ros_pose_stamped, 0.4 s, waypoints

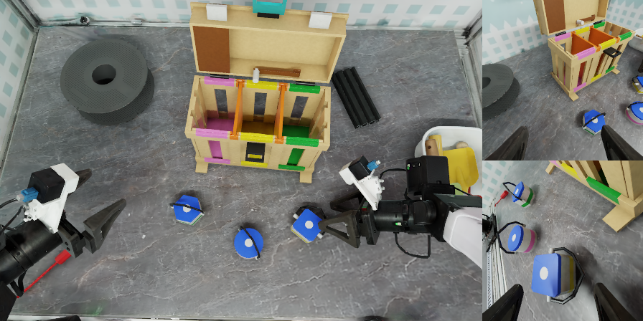R 248 -170 58, 9 83 -56, 62 -48 -62, 73. L 246 233 205, 73 -55 -41, -61 -79 -1, 72. Camera 122 1 729, 33 2 -94, 3 -100 -1
right_pose: {position: {x: 0.2475, y: -0.1700, z: 0.0580}, orientation: {x: -0.840, y: -0.272, z: -0.191, w: 0.430}}
right_gripper: {position: 0.0734}
left_pose: {position: {x: 0.2458, y: 0.2330, z: 0.2053}, orientation: {x: 0.795, y: -0.271, z: 0.515, w: 0.171}}
left_gripper: {position: 0.0721}

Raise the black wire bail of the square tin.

right_pose: {position: {x: 0.2557, y: -0.1546, z: 0.0469}, orientation: {x: -0.840, y: -0.275, z: -0.203, w: 0.422}}
right_gripper: {position: 0.0746}
left_pose: {position: {x: 0.2458, y: 0.2330, z: 0.2050}, orientation: {x: 0.795, y: -0.270, z: 0.515, w: 0.171}}
left_gripper: {position: 0.0719}
